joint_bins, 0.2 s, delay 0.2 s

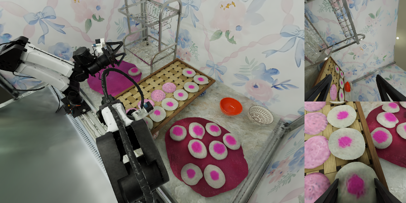R joints 75 83 48 -50 40 83, 169 -107 84, 64 -12 -76, -18 -98 0, 66. L joints -26 55 11 59 -20 -63, 306 219 261, 97 -10 22, -24 -34 91, 92. Camera -20 -375 672, 41 46 -79, 74 -67 0

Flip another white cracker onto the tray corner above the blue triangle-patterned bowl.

128 128 128 128 128 128 149 128 128 128 128 128 128 255
